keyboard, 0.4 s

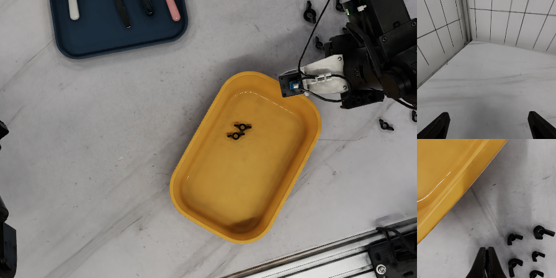R 183 733 217, -24 94 25, -20 -30 93, 6. L -394 673 131, -57 32 76, 79 -3 61, 91. Camera 772, -1 99 15, 100 1 0

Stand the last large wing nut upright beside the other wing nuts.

R> d1 x6
